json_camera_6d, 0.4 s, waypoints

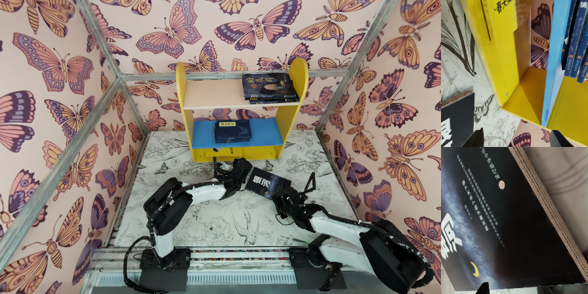R 270 261 894, -17 0 99, 36 93 6, 35. L 108 83 887, 29 -36 89, 7 -92 -39, 53. Camera 883, -2 -64 -77
{"right": {"position": [0.270, 0.261, 0.894], "rotation": [0.916, -0.368, 0.157, 0.363, 0.930, 0.065], "gripper": 0.035}, "left": {"position": [0.108, 0.083, 0.887], "rotation": [-0.955, -0.172, 0.243, 0.065, -0.918, -0.391], "gripper": 0.053}}

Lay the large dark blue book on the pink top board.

{"right": {"position": [0.272, 0.237, 0.902], "rotation": [0.922, -0.334, 0.194, 0.319, 0.942, 0.105], "gripper": 0.035}, "left": {"position": [0.147, 0.115, 0.899], "rotation": [-0.952, -0.189, 0.242, 0.072, -0.904, -0.422], "gripper": 0.060}}
